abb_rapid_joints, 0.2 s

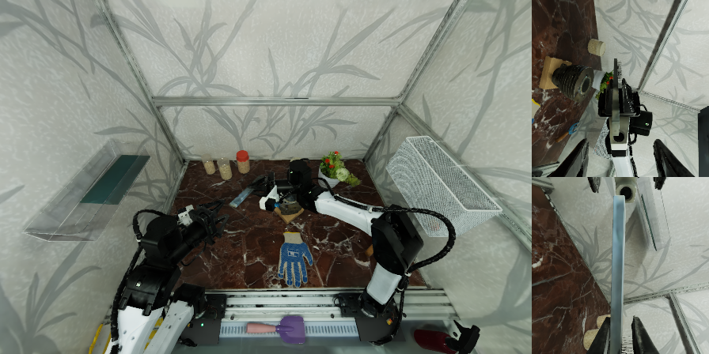R joints 38 107 76 21 -51 -77, 331 113 273, 2 99 -11, 35 9 93, 18. L joints -10 30 43 -28 23 -100, 220 191 312, 79 -56 -25, 35 8 93, 55. Camera -50 61 798, 64 0 -77, -1 -100 0
T_ROB_R: MoveAbsJ [38.0,107.5,76.4,21.1,-50.8,-77.3], vmax, fine, tool0;
T_ROB_R: g_MoveTo 18.1;
T_ROB_L: MoveAbsJ [-9.7,29.6,42.6,-27.9,22.5,-100.3], vmax, fine, tool0;
T_ROB_L: g_MoveTo 54.5;

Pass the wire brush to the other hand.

T_ROB_R: g_MoveTo 0.0;
T_ROB_L: MoveAbsJ [-16.0,36.2,42.6,-22.4,14.7,-101.6], vmax, fine, tool0;
T_ROB_L: g_MoveTo 54.4;
